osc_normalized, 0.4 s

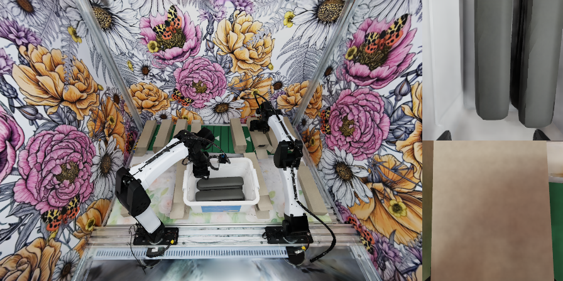R 599 -248 97, 46 16 -87, 8 -99 -14, 70. L 227 71 187, 0 -24 -97, -100 -5 1, 66. Camera -176 30 853, 67 2 -74, 0 -100 -3

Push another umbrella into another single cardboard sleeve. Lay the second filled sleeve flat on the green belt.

[0.001, 0.025, -0.002, 0.005, -0.012, 0.002, -0.34, 0.000, 0.000, 0.000, 0.002, 0.003, 0.000, -0.39]
